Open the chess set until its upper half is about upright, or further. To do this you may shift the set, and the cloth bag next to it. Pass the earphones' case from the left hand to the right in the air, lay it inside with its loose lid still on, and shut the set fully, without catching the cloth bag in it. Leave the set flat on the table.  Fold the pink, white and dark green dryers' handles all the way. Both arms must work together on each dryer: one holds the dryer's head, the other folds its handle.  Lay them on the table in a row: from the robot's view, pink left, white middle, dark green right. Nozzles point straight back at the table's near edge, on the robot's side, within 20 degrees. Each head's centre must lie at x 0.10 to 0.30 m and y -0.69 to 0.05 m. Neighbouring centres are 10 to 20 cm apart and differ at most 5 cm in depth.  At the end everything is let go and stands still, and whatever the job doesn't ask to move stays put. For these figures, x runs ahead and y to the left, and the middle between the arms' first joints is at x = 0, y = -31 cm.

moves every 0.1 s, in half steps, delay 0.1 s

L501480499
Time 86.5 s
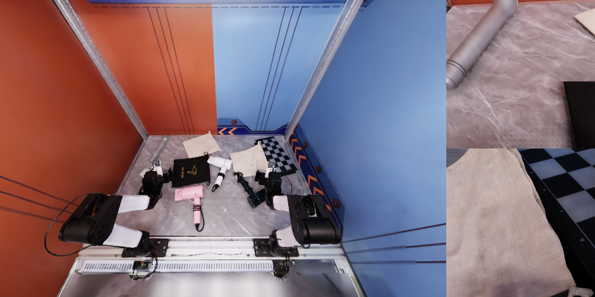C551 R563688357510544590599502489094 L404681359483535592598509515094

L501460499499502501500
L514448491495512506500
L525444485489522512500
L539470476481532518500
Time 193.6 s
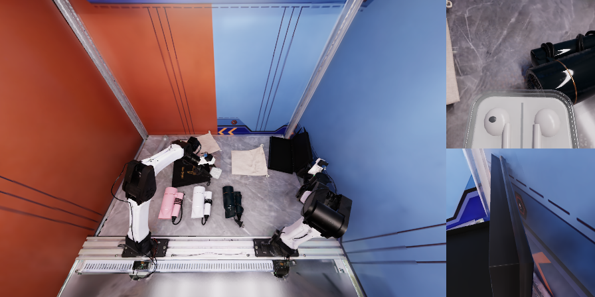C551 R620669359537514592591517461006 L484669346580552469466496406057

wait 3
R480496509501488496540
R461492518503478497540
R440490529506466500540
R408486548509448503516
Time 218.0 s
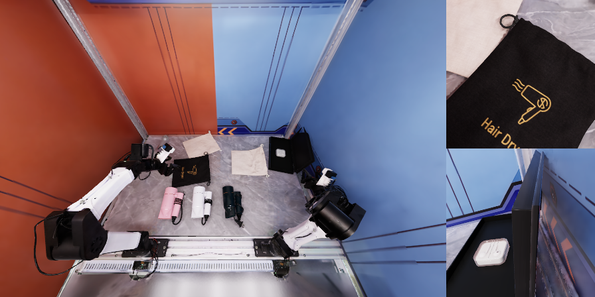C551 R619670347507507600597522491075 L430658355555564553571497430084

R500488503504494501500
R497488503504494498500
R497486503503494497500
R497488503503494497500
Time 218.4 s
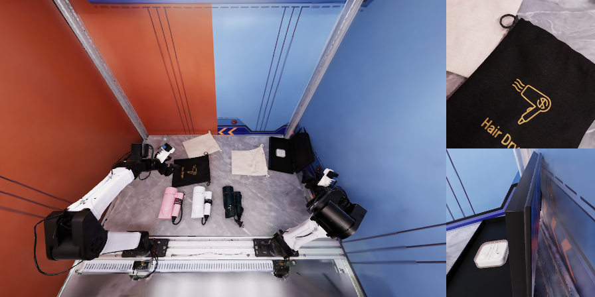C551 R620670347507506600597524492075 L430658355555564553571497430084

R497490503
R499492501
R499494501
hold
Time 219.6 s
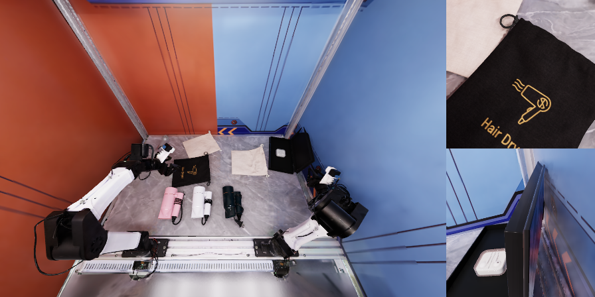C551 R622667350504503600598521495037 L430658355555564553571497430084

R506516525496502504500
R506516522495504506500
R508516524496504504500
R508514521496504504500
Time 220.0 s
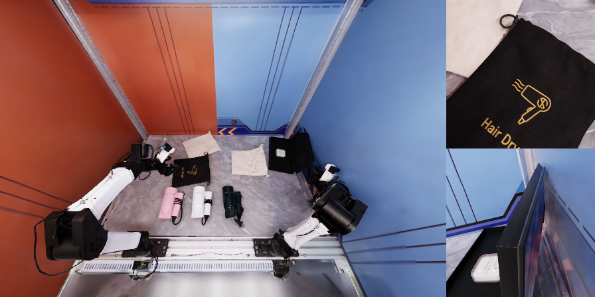C551 R623667353503503600598521496037 L430658355555564553571497430084

R508516518496504504500
R508516518496504504500
R508514521496504504500
R508514521496504504500
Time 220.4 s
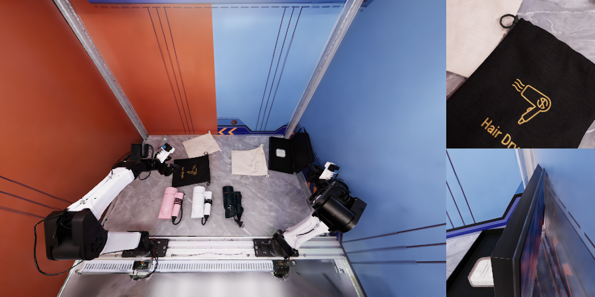C551 R624667356503503600598521496037 L430658355555564553571497430084

R506514514496504504500
R503516508496504504500
R503516506496504507500
R502516504497504506500
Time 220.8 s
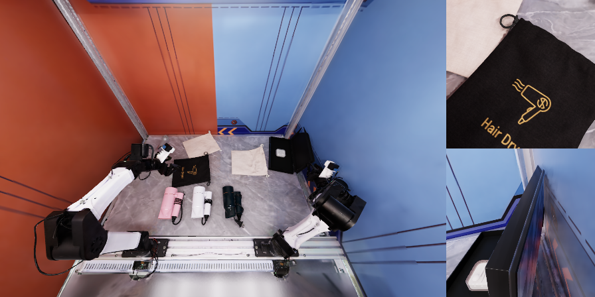C551 R624667358503503600598521496037 L430658355555564553571497430084

R502516504496504504500
R502514504496504504500
R502512504
R501508501
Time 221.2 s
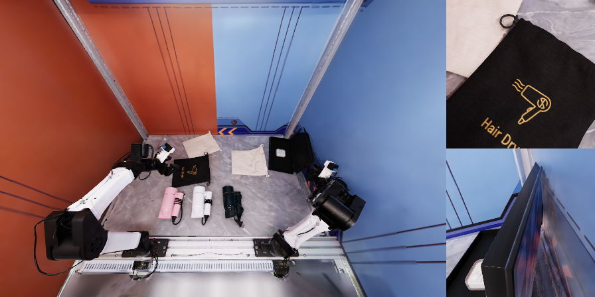C551 R624668358504504600597522495037 L430658355555564553571497430084

R503506500
R500504500
hold
hold
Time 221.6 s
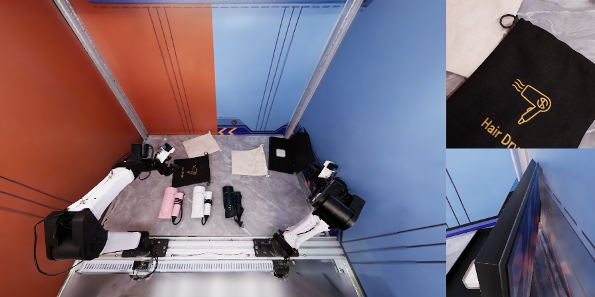C551 R625669358505505600597523494037 L430658355555564553571497430084

hold
R499500499500500500464
R499500499500500500464
R500500500500500500485
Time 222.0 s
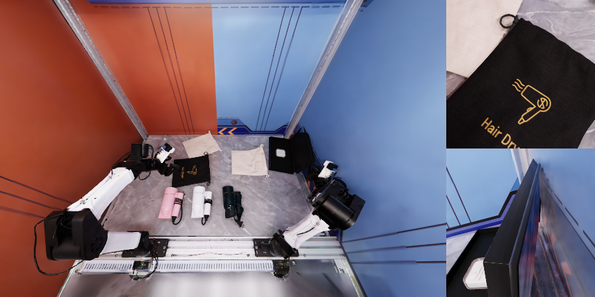C551 R624669358505505600597524494011 L430658355555564553571497430084

hold
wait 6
R492496500497500489496
R480492503495500479496
R466490507490500464496
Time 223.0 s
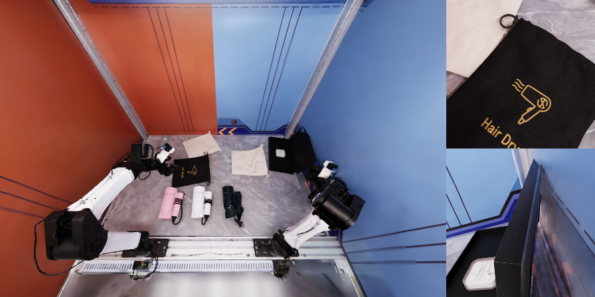C551 R624669358504505600597523495005 L430658355555564553571497430084

R454488508487502452496
R447490513486502445496
R444494513484502444496
R447498513484500444496
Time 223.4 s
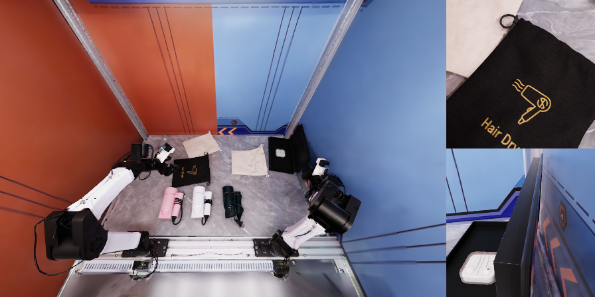C551 R618667360506509599600502494005 L430658355555564553571497430084

R449502510484498444496
R454508511484496444496
R456512511483494445496
R458516510483490445496
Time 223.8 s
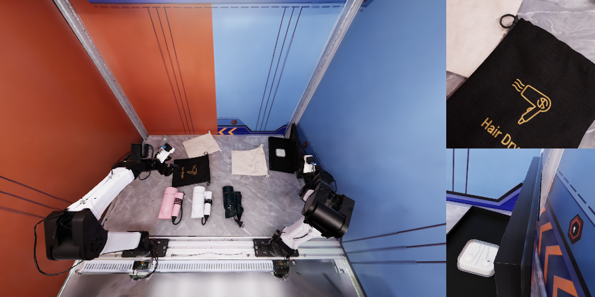C551 R611667363507513599596473496005 L430658355555564553571497430084

R461520507481488447496
R462524505483484448496
R461528504481482450496
R461532504481480450496
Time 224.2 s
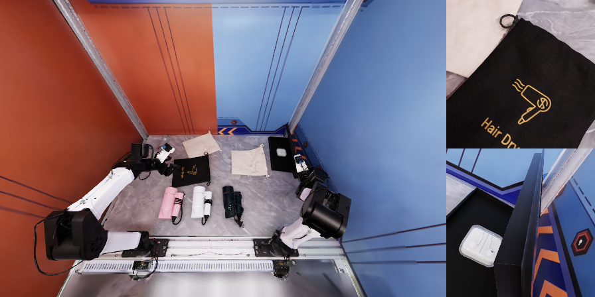C551 R608669365507518598586448504005 L430658355555564553571497430084

R458534504479478450496
R456538503479476450496
R455542501479476450496
R452544501480476451496
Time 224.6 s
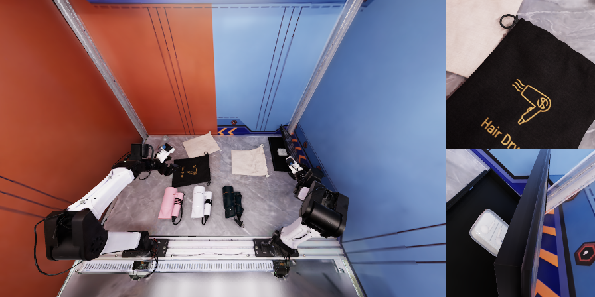C551 R605673365506525597569429515005 L430658355555564553571497430084

R452548501480478451495
R449554502479480450495
R448558500480482448495
R452560499481484450495
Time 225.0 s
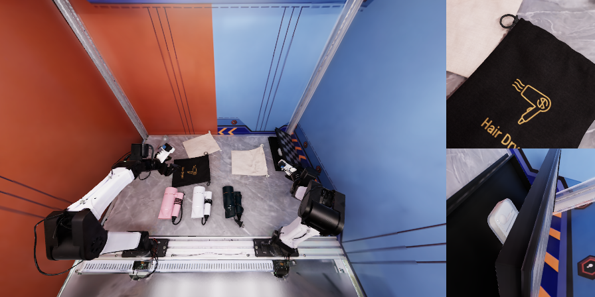C551 R602678366508532594547415525006 L430658355555564553571497430084

R458556498486488454495
R466544498489490462495
R472538498492492471495
R474530498494492475495
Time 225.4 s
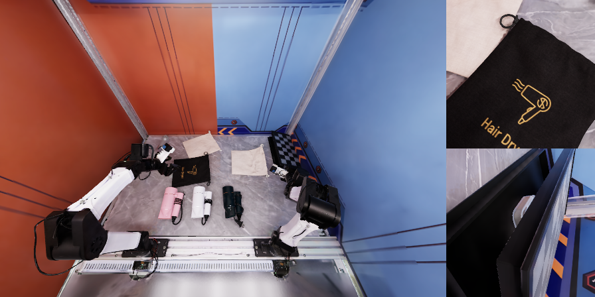C551 R598685366513537592525409533006 L430658355555564553571497430084

R477528498495492479495
R479526496495494482495
R480518498497494486495
R480518498497494486495
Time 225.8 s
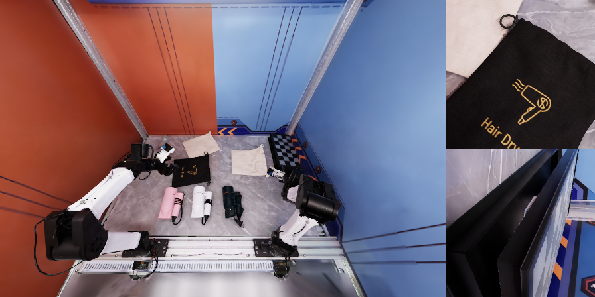C551 R597688366516537591514407535006 L430658355555564553571497430084

R483520498497494486495
R483518498498494487495
R483512498498494493495
R484508496499494499495
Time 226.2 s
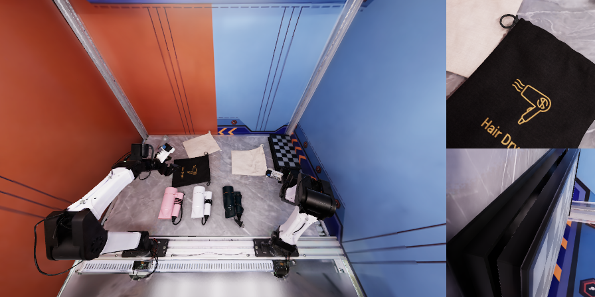C551 R596690366519537591508407536006 L430658355555564553571497430084

R484504496500494500495
R484504496
R484504496
R486504498
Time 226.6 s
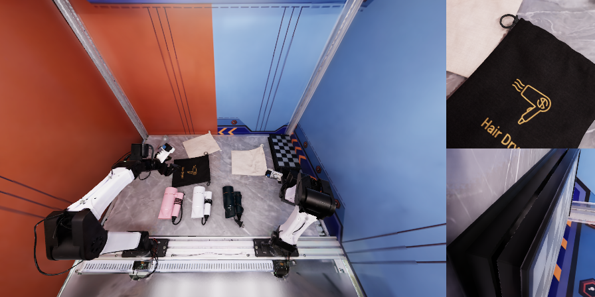C551 R596691366519537591506407536006 L430658355555564553571497430084

R486502500
R487502502
R490502502
R490502502
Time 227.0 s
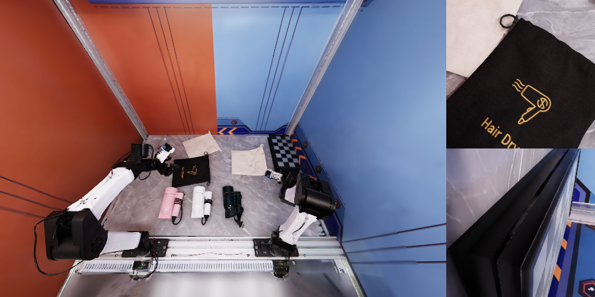C551 R596691366519537591506407536006 L430658355555564553571497430084

R490502502
R492502503
R492500503
R493500502
R493500502
R493500502
R493500502
R493500502
R496500502
R496500502
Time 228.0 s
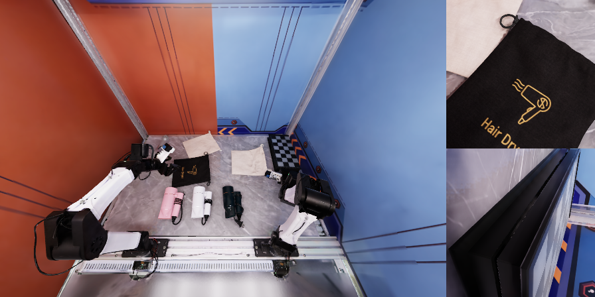C551 R595691366518537591506407536006 L430658355555564553571497430084

hold
hold
hold
hold
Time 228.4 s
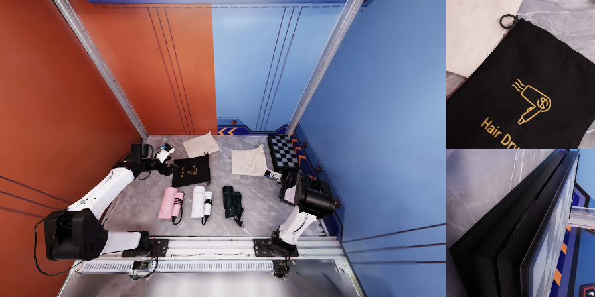C551 R594691366517537592506407536006 L430658355555564553571497430084

hold
R503500500499500501527
R503500500500500500527
R508498500499504499520
R527494498500512494500
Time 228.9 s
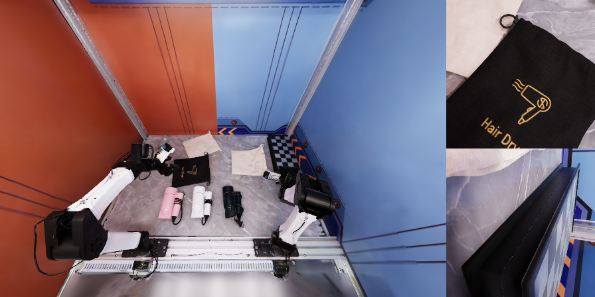C551 R591692366510538592507408537031 L430658355555564553571497430084

R530494498501514493500
R530490498501514493500
R524490501503512494500
R518490501503508494500
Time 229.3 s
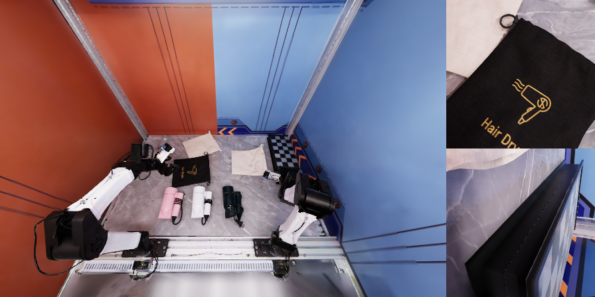C551 R592693366513539591507408538031 L430658355555564553571497430084

R510486487504504496500
R503484473
R503474456
R500462448503500497500
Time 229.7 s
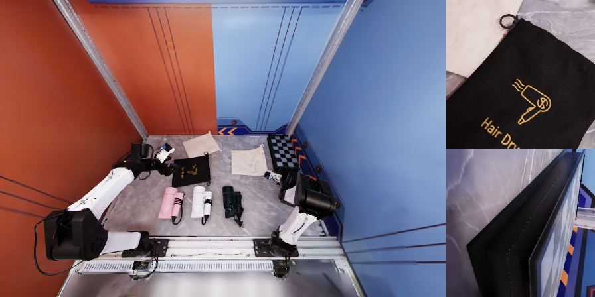C551 R594692363517539591508408538031 L430658355555564553571497430084

R510434463503500497500
R518418475501500499500
R522424482496500502500
R522434488492500503500
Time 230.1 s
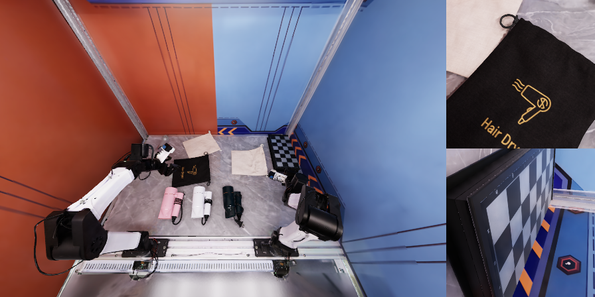C551 R598679358522533592506406532031 L430658355555564553571497430084

R514460491489498506500
R505480491487498507500
R497504492487496507500
R491510495490494505500
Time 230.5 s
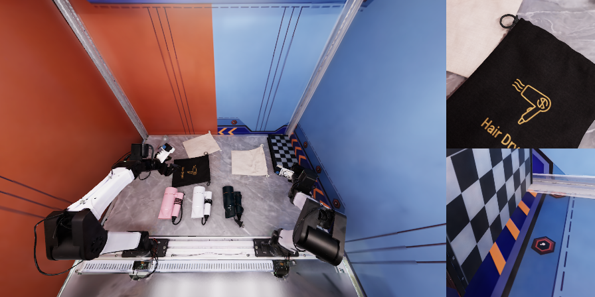C551 R603669357525534591508406533031 L430658355555564553571497430084

R490506499494494503500
R490498502499492501500
R492494503500492500500
R492492503500494500500
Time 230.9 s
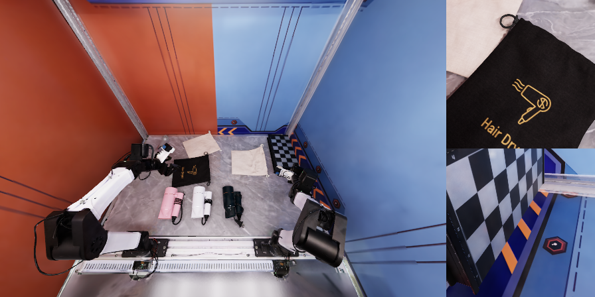C551 R602671356525538589510407536031 L430658355555564553571497430084

R492490503
R494492503
R496494502
hold
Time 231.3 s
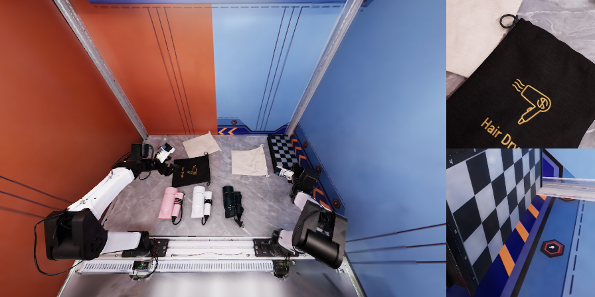C551 R602670356523538590509407536031 L430658355555564553571497430084

hold
hold
hold
hold
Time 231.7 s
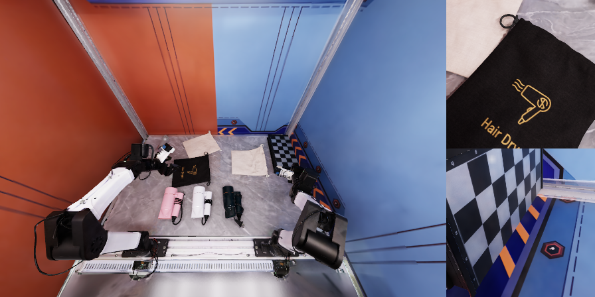C551 R602670356522538590509407537031 L430658355555564553571497430084

hold
hold
hold
hold
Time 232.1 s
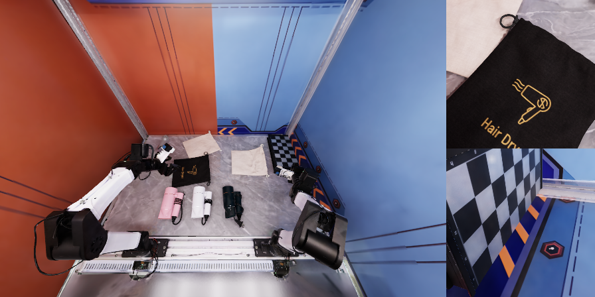C551 R602670356522538590509407537031 L430658355555564553571497430084

hold
hold
hold
hold
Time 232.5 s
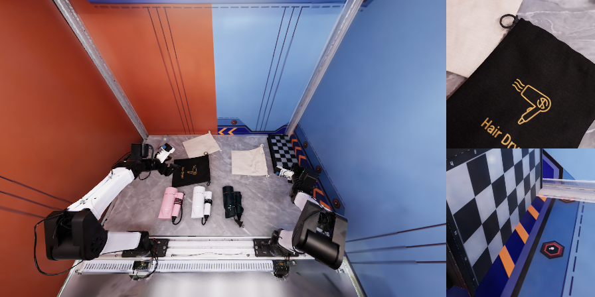C551 R602670356522538590509407537031 L430658355555564553571497430084

hold
hold
hold
hold
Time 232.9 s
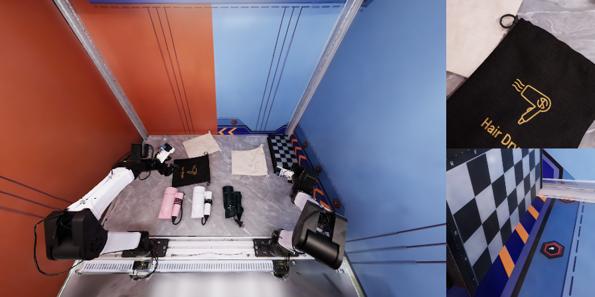C551 R602670356522538590509407537031 L430658355555564553571497430084

done
